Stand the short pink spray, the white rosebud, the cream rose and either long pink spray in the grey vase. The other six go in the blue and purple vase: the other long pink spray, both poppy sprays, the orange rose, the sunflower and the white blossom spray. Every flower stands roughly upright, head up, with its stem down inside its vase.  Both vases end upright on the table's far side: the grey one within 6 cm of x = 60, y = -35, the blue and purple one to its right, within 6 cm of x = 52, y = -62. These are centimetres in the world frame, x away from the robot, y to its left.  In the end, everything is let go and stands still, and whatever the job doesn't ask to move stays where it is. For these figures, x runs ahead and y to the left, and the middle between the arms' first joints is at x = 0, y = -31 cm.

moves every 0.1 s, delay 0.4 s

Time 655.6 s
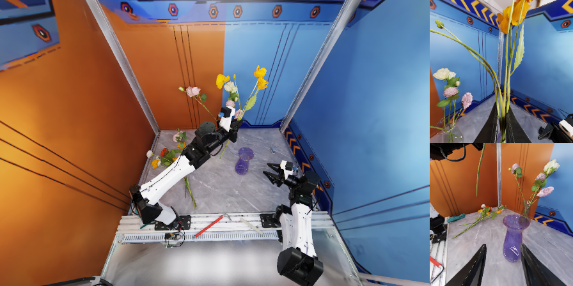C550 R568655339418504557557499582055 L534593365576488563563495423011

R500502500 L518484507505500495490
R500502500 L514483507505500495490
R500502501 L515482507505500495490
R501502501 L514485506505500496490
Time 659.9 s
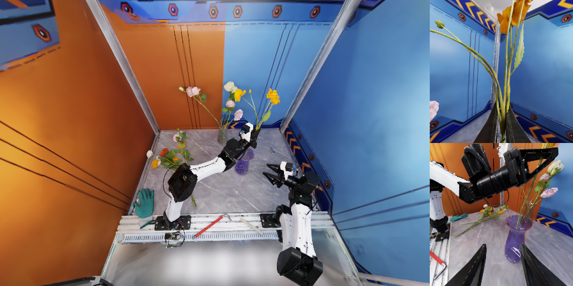C550 R567655338417504555555499584055 L561619377572463559561494421011

L500528500497500502490
L499525499
L499526499497500501490
L500528500497500502490
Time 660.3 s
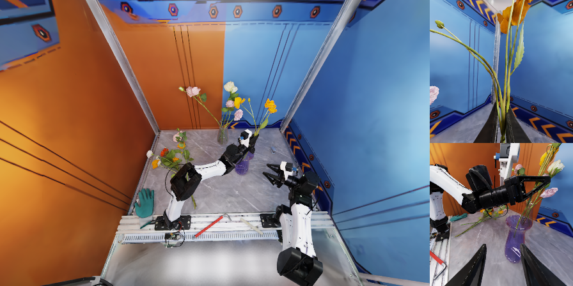C550 R567655338417504555555499584055 L562631377573466560561493421011

L500528500497500503490
L500525500497500503490
L499523500497500502490
L500522500497500502490
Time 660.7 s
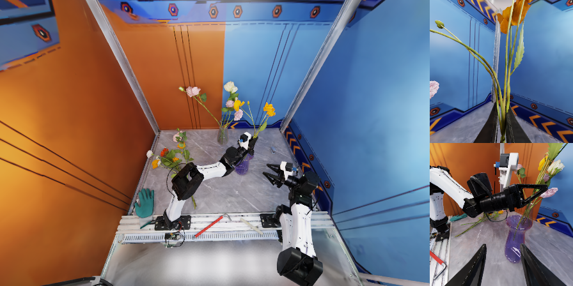C550 R567655338417504555555499584055 L561635377573466560561493421011

L500524500497500503490
L500523500496500503490
L499520500496500503490
L499517500497500503490
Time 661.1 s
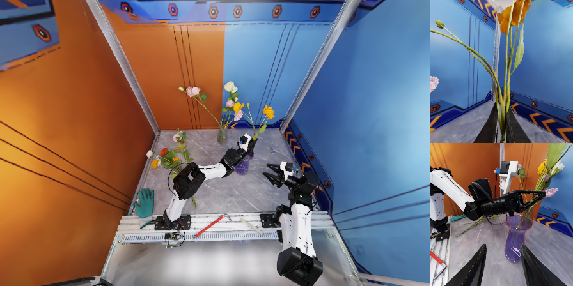C550 R567655338417504555555499584055 L562638377573466560561493421011

L499516499497500502490
L499515499497500502490
L499516500497500503490
L500514500497500503490
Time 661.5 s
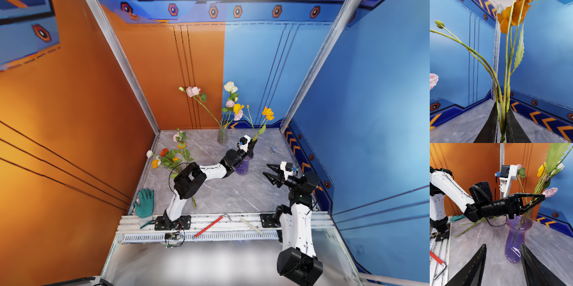C550 R567655338417504555555499584055 L562640377573467560561493421011

L500508500
L501504500
L501503500
L501502500
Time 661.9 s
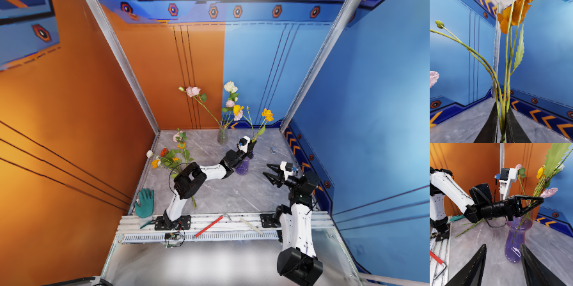C550 R567655338417504555555499584055 L561643377573469560562493421011

hold
hold
hold
hold
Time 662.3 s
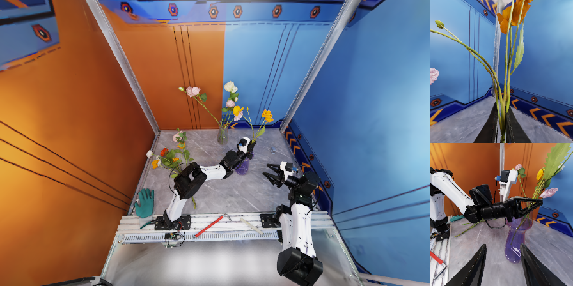C550 R567655338417504555555499584055 L561644377574470561562493422011

hold
hold
hold
L499499500500500499514
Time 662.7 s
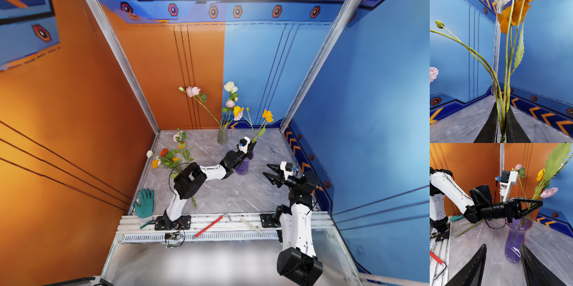C550 R567655338417504555555499584055 L561644377574471561562493422011

L499501500500500499507
L499502500500500499513
L499502500500500499505
L499502500501500499511
L500502500501501499508
L500503500501501499512
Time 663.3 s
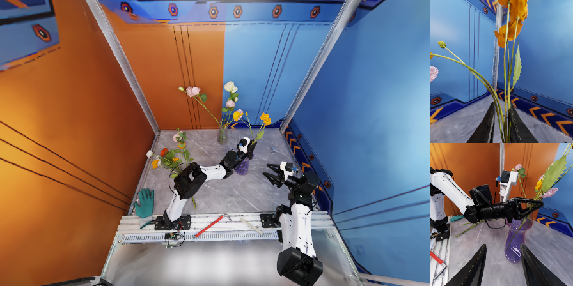C550 R567655338417504555555499584055 L561645377574471561562493422021

L500504500501500499508
L500503500501500499519
L500502500501500499516
L500501500501500499508
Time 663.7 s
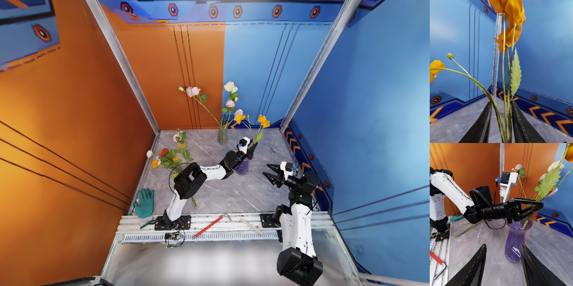C550 R567655338417504555555499584055 L561645377574471561562492422033

L500502500
L500503500
L500503500
L489498491
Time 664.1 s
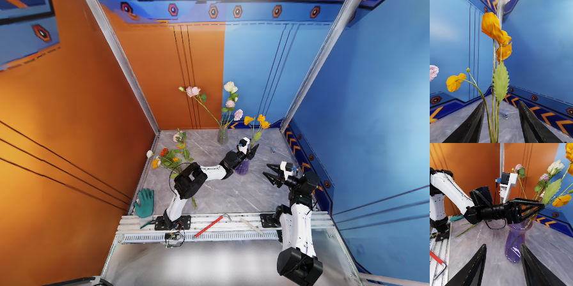C550 R567655338417504555555499584055 L561645377574471561562492422054

L478493482
L468486475
L474482479
L470477482498500499500
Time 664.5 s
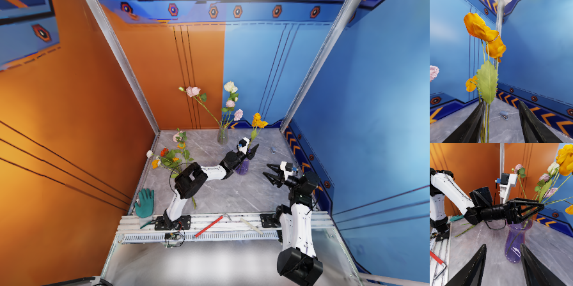C550 R567655338417504555555499584055 L561646377573470561562492422054

L464476484497499499500
L456479483494498500500
L466478487496498499500
L464486497493496501500
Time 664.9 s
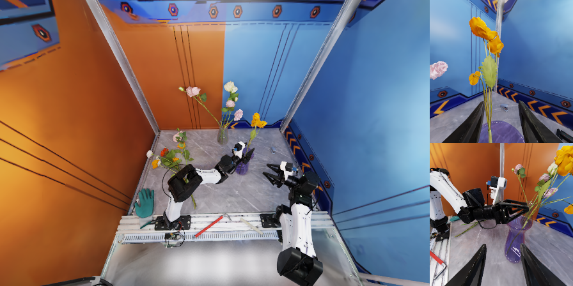C550 R567655338417504555555499584055 L554648371574473561562493422054

L460498505489494503500
L454507508485493506500
L451505508484492506500
L452505507483493506500
